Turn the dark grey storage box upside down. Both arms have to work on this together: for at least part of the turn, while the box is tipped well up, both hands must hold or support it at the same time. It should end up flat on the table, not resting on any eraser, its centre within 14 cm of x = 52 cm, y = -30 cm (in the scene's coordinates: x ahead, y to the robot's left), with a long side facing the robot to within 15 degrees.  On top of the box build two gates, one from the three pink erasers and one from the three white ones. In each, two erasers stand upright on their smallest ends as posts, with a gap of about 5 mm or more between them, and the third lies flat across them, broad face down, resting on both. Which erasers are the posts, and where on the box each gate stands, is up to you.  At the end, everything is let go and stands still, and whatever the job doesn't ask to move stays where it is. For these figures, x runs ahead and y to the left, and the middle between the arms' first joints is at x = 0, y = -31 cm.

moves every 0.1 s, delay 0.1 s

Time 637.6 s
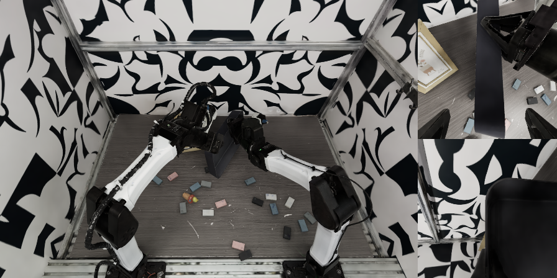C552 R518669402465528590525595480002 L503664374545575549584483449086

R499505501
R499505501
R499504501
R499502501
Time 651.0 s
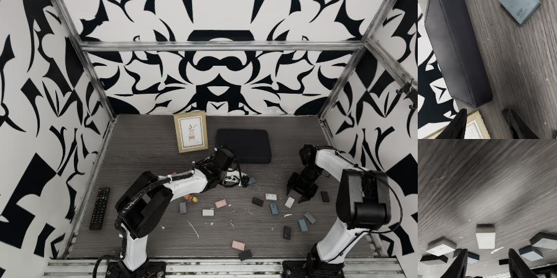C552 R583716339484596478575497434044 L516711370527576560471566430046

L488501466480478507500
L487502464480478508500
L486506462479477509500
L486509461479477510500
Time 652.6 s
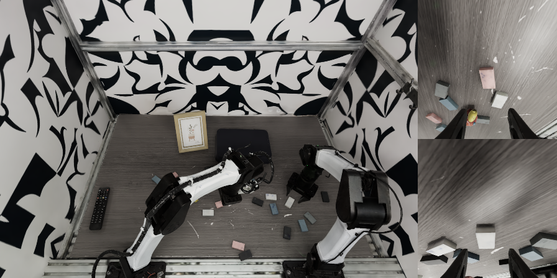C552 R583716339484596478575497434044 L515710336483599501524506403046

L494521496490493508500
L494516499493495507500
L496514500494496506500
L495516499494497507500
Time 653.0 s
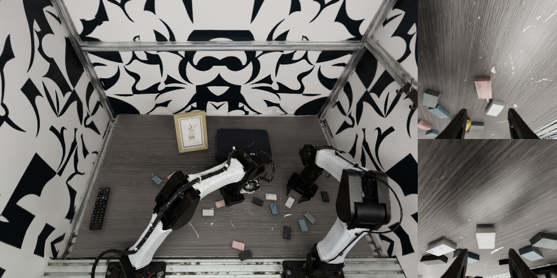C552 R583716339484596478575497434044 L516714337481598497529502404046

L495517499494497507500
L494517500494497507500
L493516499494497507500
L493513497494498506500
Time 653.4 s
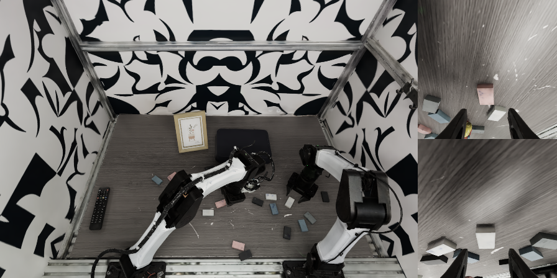C552 R583716339484596478575497434044 L517716338481598495530501404046

L492511495495498506500
L492510494495498506500
L492510495495498506500
L492510495495498506500
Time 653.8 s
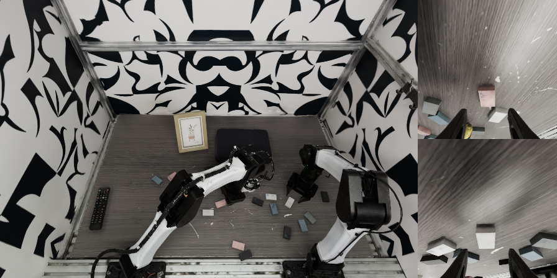C552 R583716339484596478575497434044 L517716338480598495530501405046

L493509495496499506500
L494506497497499504500
L497501498
hold
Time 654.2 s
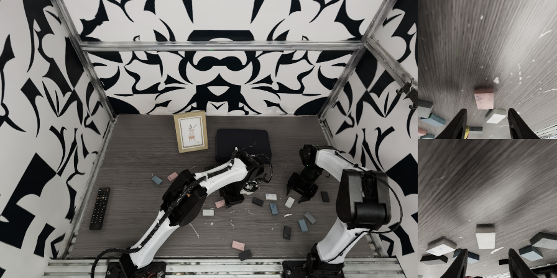C552 R583716339484596478575497434044 L515719337475596490531498405046

hold
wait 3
R499507500500498500500 L499508502500498500500
R497514501 L497514503500497500500
R497518500500497500500 L497519503500497500500
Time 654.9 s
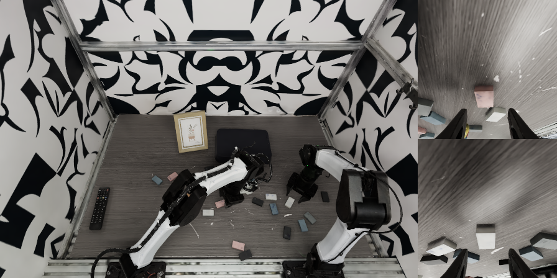C552 R583716340484596478575498434044 L515719338476596490532498405046

R498521500 L497522502
R499521500 L500522501
R500521500 L502521501
R500521500 L502520501
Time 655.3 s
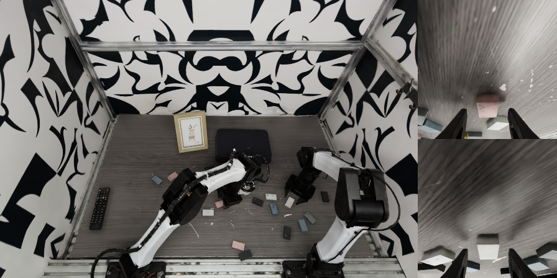C552 R582721340484596478576498435044 L514724338475596489534498406046

R500521500 L502520501
R500522500 L502520500
R500524500 L502521500
R500517499 L502515500
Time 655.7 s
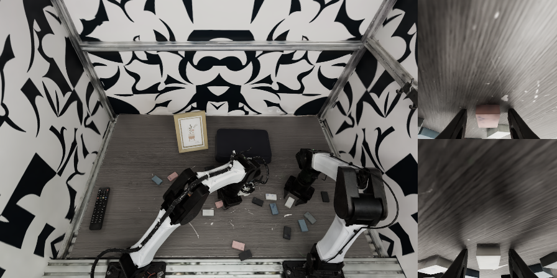C552 R582722339484596478576498435044 L514726338475596489534498406046

R500511498 L501510500
R500508498498499501470 L501507500501500499468
R500506498498499501470 L501504500501500499468
R500506500499499500484 L501504499500500499483
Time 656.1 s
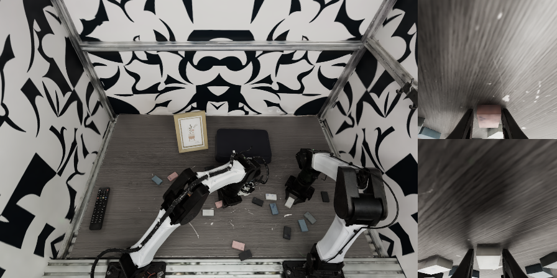C552 R582722340485596478576497435023 L514726338475596490535499406024

R500505500499499500492 L501504500500500499491
R500504500499499500492 L501502500500500499491
R500502500499499501492 L501501500500500499491
R501492498502497500490 L502491500502499497490
R501482497506496499490 L503482500504498494490
R500473503513493497490 L506472506509496489490
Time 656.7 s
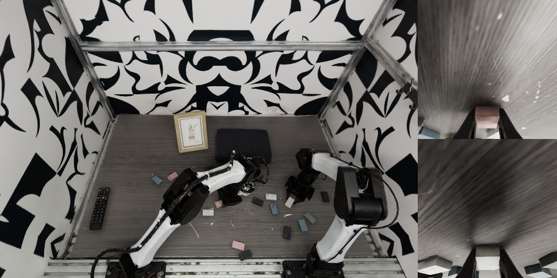C552 R582721340485597480576498436023 L514726338475596489535499406023

R499467509518491496490 L509463512514494484490
R497469519520489495490 L516456525518492479490
R497474527521489495490 L521456536520491477490
R496476532523489494490 L521460540521491477490
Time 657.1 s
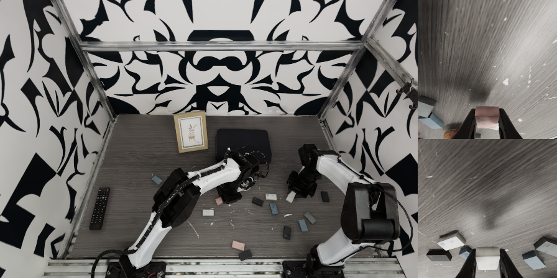C552 R581712342489599498582508443023 L516716342490599500542504409023

R494473537525489494490 L517463538520492478490
R493470539527489494490 L514463536520492478490
R493469542528489494490 L515459537522492477490
R492470544528489493490 L515458540523492476490
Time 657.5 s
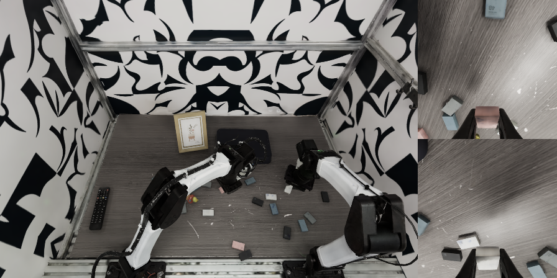C552 R578705349493598518588515455023 L518709351506599514551509414023

R491470545529489493490 L516458542523492476490
R489471547529489493490 L516460544523492475490
R489471548530490494490 L516460546524492475490
R488471548531490494490 L515461546524492475490
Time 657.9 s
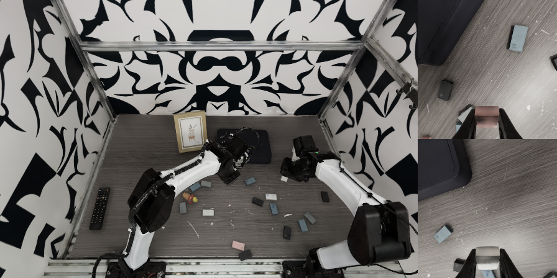C552 R575700358495593537593518467023 L519704360520594528559512420023

R487471549531490494490 L516458547525492475490
R486470550532490494490 L515457548526492474490
R485468551533490494490 L514456549527491474490
R484469550534490494490 L512455549527491473490
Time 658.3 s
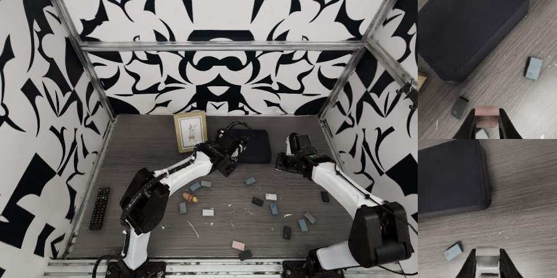C552 R571697369494581559597519484023 L521701372533583546569513428023

R483470550534490495490 L512453549528491473490
R483472549534490495490 L510452548528492472490
R483473549534490495490 L509450547529492472490
R482474546534490494490 L508451546529492472490
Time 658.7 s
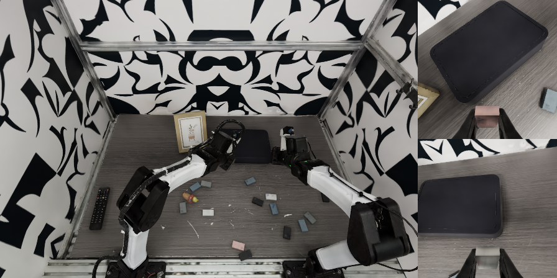C552 R567695380490564576599517499023 L521699384541567562577510437023

R482471544534490495490 L507453544529492473490
R481481544535490495490 L509467545528492473490
R482489543534490496490 L509482545526492475490
R485491533528492497490 L507487534521494481490
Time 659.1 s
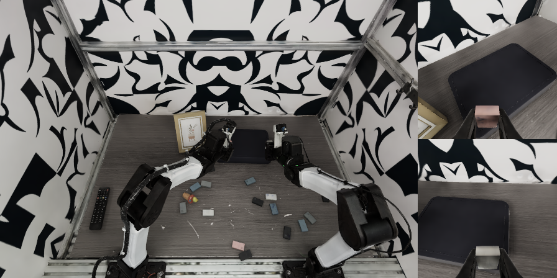C552 R563698391486546588599509511023 L523696397548544576584504445023

R489491525522494499490 L506490523517496486490
R492485520520496501490 L506484515515497488490
R494489518517497501490 L507484513514498490490
R496497514513497501490 L505490510511498492490
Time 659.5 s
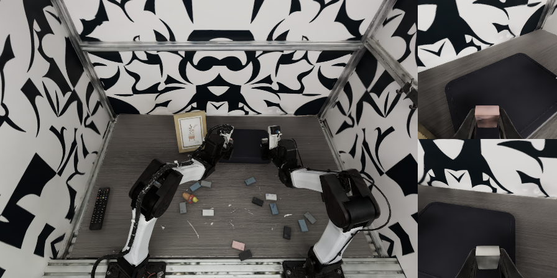C552 R561702397483537591599506516023 L524700401548537580585502448023

R497499511510498501490 L504492509510498494490
R498496510510498501490 L503489508510498494490
R498495509509499501490 L503486508510498494490
R498496509509499501490 L503486508510498494490
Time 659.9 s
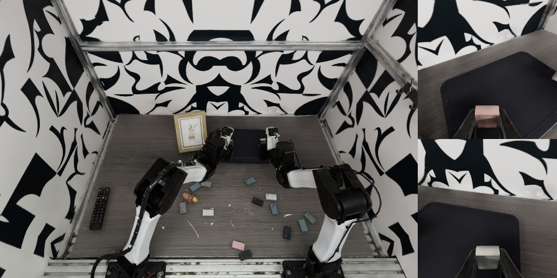C552 R560706399481534592598505518023 L525705403548535580585501448023

R498497508508499501490 L503486508509498494490
R499497509508499501490 L503486508509499494490
R500495508508499501490 L503484507509499494490
R500492507508499501490 L503479507510499494490
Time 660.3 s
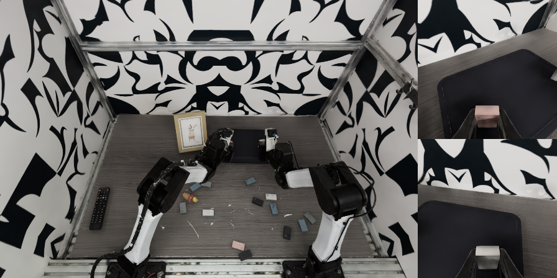C552 R560708400481534592598505518023 L525708403548535580586501448023

R499489507508499501490 L503477506510499494490
R499488506507499501490 L503476506509499494490
R499489506507499501490 L502477506509499495490
R499490506507499501490 L502478506509499495490
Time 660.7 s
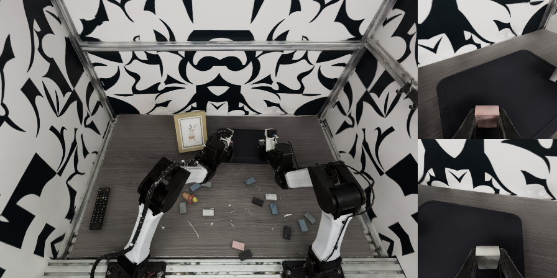C552 R560708400481532593598505519023 L525707403549533581586501448023

R500490505506499501490 L502479505508499495490
R500491504505500501490 L501483504507499496490
R501491504504500500490 L501487503505499497490
R502494503503500500490 L501492502503499499490
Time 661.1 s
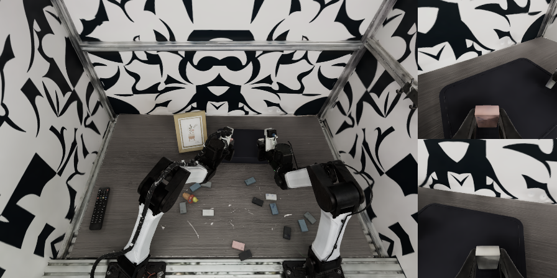C552 R559707401480528594598505520023 L526703405549527583586501449023

R502497502 L501496500
R501499501
hold
hold
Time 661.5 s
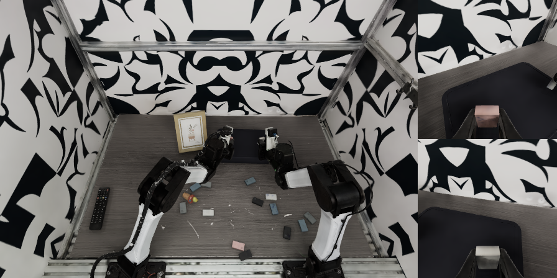C552 R560706401480527594598504520023 L525702405548525584587501450023

hold
R498504502 L502504502498501501490
R497508504500500500490 L503508505497501501490
R497511504 L504512504497501502490
R498512502 L503519501496501502490
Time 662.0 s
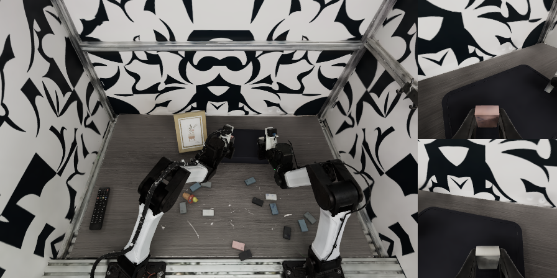C552 R560708403480527594598504520023 L526701407548524584587501450023

R498508501 L501523499495501503490
R498505501 L501522498496501502490
R498503500 L501518498497501502490
R498503500 L501515498
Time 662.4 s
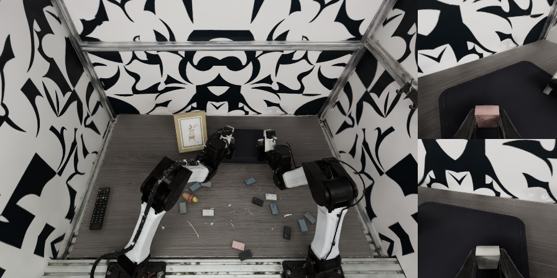C552 R560712403480528594598504520023 L526706407548527584587501450023

R498502500 L501512499
R499502499 L501511499
R499503499 L501509499
R499503499 L501507499
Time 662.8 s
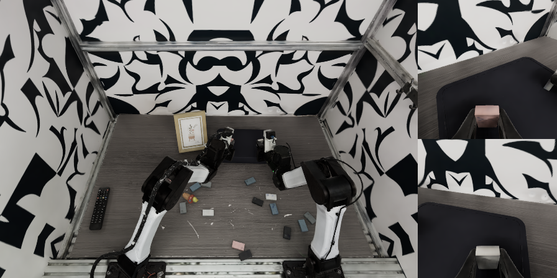C552 R560712403480526594598504520023 L526707407548528583587501450023

R499502498500501500534 L501505499499501500534
R499502498500501500534 L501504498499501500534
R499502497499500500521 L500504498499501500521
R500503497 L500504497
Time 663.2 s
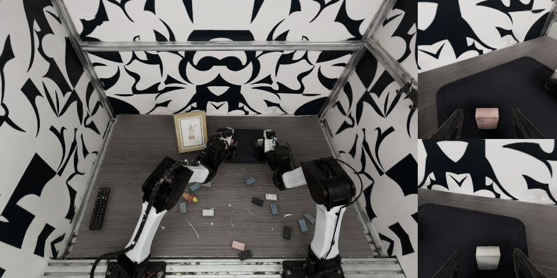C552 R560711403479525595598504520055 L527707407548528583587501450055

R501501492 L498502493
R502498487 L495500489
R503493473 L489495480
R503484463498499498500 L485485474
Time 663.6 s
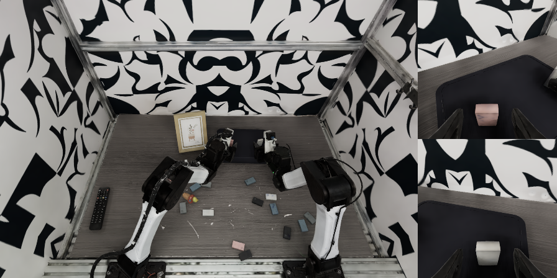C552 R560714400480529594598504520055 L525711404547530583587501450055

R493482460497495494500 L480479472496501503500
R481487462495491490500 L476475475494502504500
R479500470493491490500 L480481481494502505500
R478514466488490487500 L476497480489503509500
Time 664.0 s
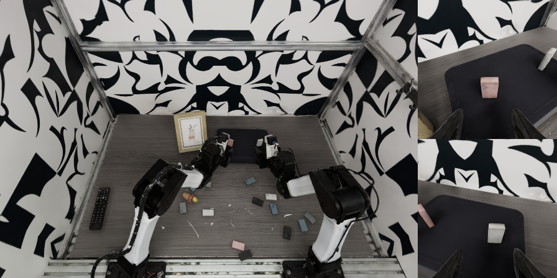C552 R558708391476529593597500525055 L520707398547534581586501449055

R478518462485489484500 L471510479485504513500
R484513468487491487500 L476512480486504511500
R481509466487490485491 L474507478485504512500
R481512463485490483491 L473505476484505513500
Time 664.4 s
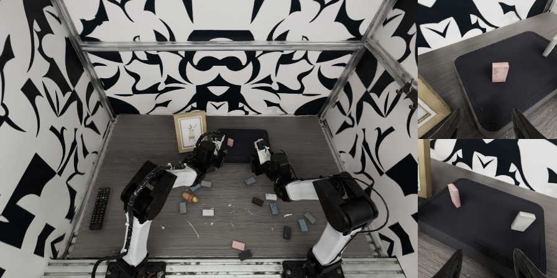C552 R551710383471541586593492536054 L513708395545546576585503448055

R476512458483488481494 L468505473481505515490
R473508457483486480500 L464503473480505515490
R476505459484487479500 L464501473480505516495
R480506458483487478500 L465499472480506516500
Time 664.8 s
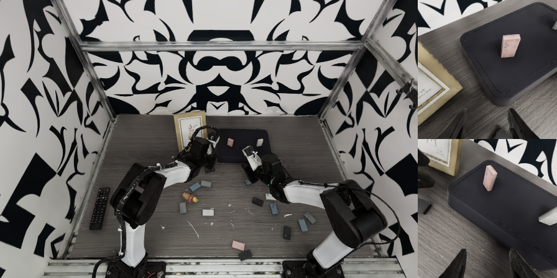C552 R541710372466559574583482552047 L502710390539565565583505445046

R481508456482487478500 L466498471479506516500
R482508455482488477500 L465497470479506516500
R483507454482488477500 L464498469478506515500
R484506454482487477500 L463497467478506515500
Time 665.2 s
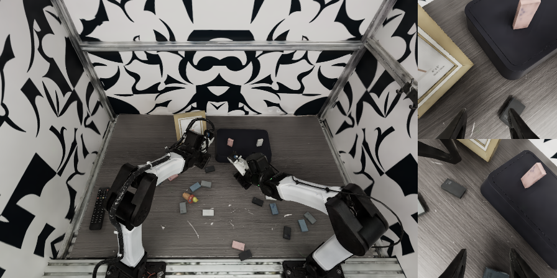C552 R531709361468574559570477567047 L493710386530580551580507441046

R487508454482487476500 L463497466477506515500
R488514453481488475500 L464497465477507516500
R490517451480487473500 L464499464476507516500
R491516450480487473500 L463504463475506517500
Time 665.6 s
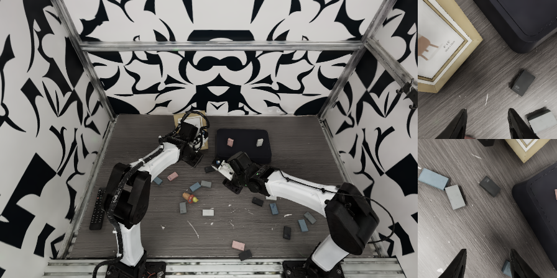C552 R522706353472584547557475579047 L485707383522589539577508437046

R492512451481487473500 L460510462473506518500
R493510451482487473500 L459511461473505518500
R495509451482487473500 L459509461473505518500
R497508450481487472500 L460507461473505518500
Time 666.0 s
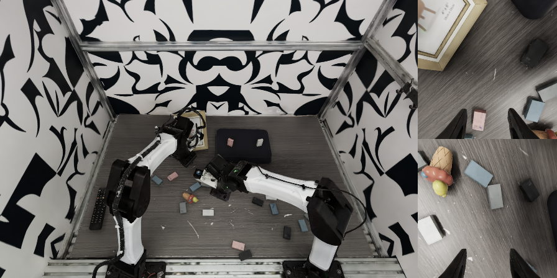C552 R511706343483594530539478589046 L475708378511597521574506433046

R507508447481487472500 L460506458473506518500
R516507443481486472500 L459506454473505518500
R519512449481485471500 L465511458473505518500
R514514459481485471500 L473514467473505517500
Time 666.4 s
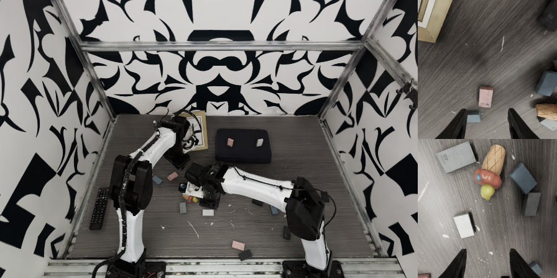C552 R504707333498599516522485596046 L466710373497600503571504429046

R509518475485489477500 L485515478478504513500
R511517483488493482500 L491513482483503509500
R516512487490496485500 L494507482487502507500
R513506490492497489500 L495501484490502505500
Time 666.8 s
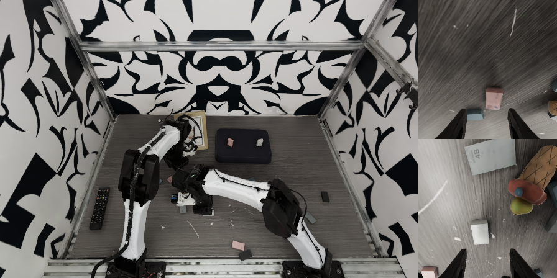C552 R500712330511599507510492599046 L463716372487599489569501427046

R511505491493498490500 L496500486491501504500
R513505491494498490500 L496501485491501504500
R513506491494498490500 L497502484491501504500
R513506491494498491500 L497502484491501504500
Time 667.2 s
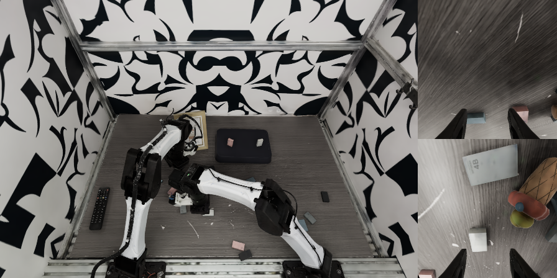C552 R498714331513599506508493599046 L463718374486598489568501427046

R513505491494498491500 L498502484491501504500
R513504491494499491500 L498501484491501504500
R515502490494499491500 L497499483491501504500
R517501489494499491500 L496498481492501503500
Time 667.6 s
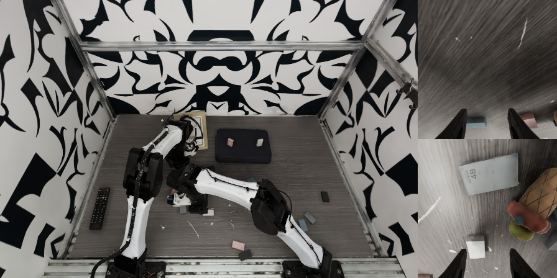C552 R496716332514599505507493600046 L464720375485598488568501427046

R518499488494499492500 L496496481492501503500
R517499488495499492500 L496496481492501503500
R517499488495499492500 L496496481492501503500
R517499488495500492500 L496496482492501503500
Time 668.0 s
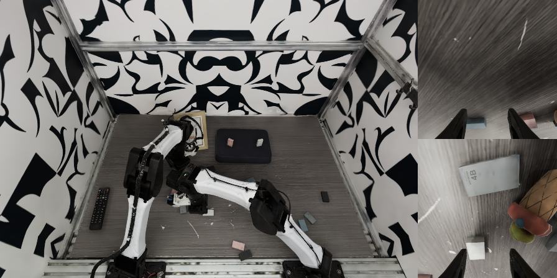C552 R497716332515599505507494600046 L463720374485598487568501427046

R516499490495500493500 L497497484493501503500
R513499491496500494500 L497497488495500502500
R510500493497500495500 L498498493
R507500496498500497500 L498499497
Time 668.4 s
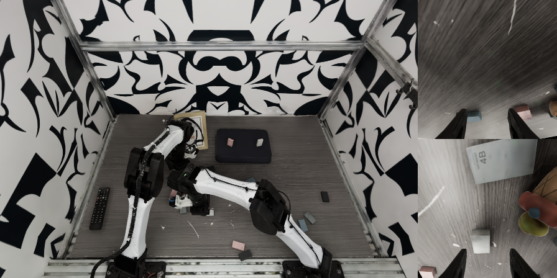C552 R500716330520598501507497600046 L463719370482597481567498426046

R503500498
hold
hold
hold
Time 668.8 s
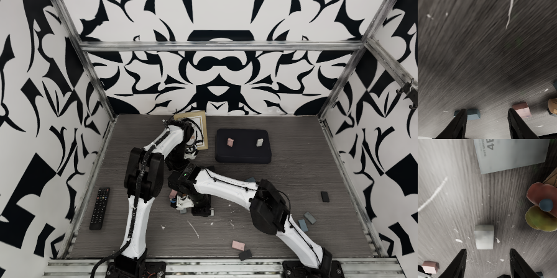C552 R501715329521598500507498600046 L463719370482596480567498426046

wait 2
R506498504502504503500
R512496507503509505500
R521490509505514509500
R521475517508518514500
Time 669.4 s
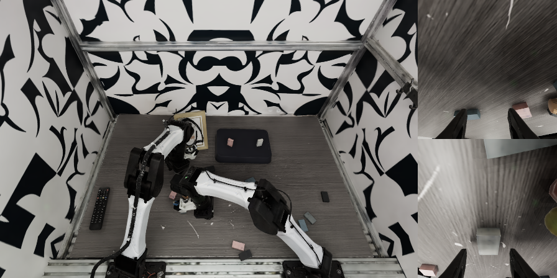C552 R506720327525597497510500599046 L463719370482596480567498426046

R522464522512521519500
R522462523514523521500
R513473516511517517500
R511477518511518516500
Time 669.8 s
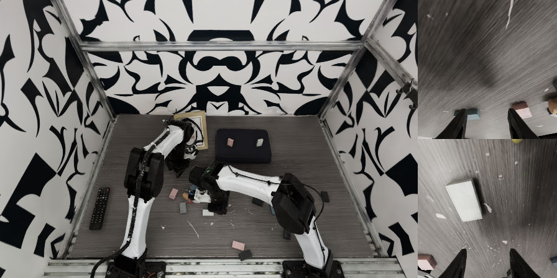C552 R518713330514599501530495595046 L463719370482596480567498426046

R511479521512519516500
R524477519512522516500
R530471521513523517500
R520472518512518515500
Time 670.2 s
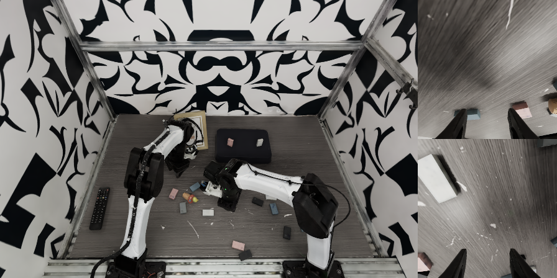C552 R527711333506600506547492588046 L463719370482596481567498426046

R519474516513517515500
R522478515513518514500
R521482512511516512500
R524477516512518513500
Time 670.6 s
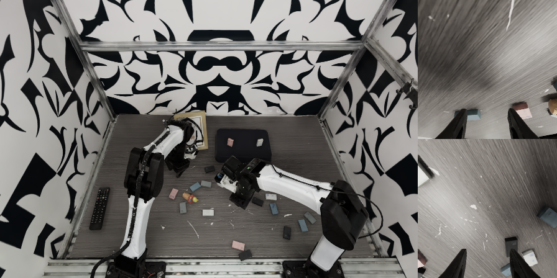C552 R537707333500599513561490578046 L463719370482597481567498426046

R525476518514518514500
R522479515512516512500
R524477515513517512500
R525477517515518513500
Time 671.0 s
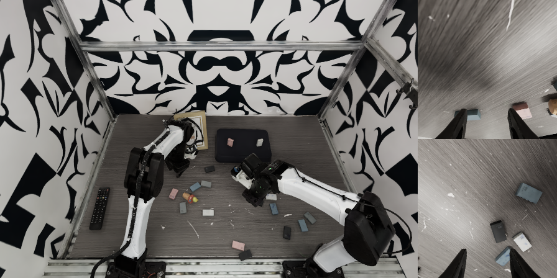C552 R545703335495598521573490567046 L463719370482597481567498426046

R522481514513515511500
R525478515514516511500
R527477518515517512500
R523481516514515510500
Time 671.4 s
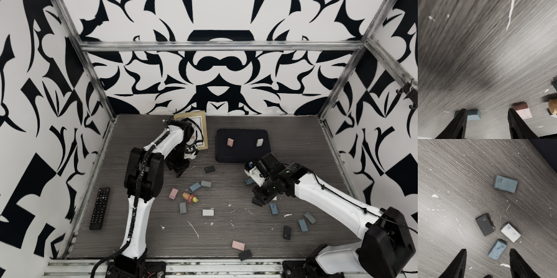C552 R554701336492595529584490554046 L463719370482597481567498426046

R526478516515517510500
R527476518516517511500
R523479516514515509500
R526477517516516509500
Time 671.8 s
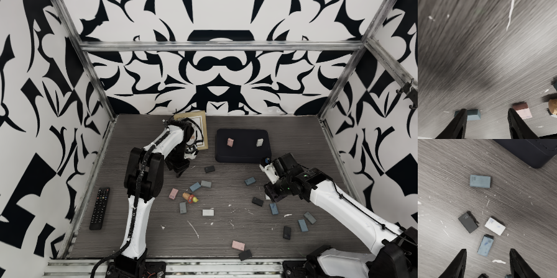C552 R564697338492592539592492538046 L463719370482597481567498426046

R528476518517517510500
R525479516515515508500
R527475518517516509500
R528474519518516509500
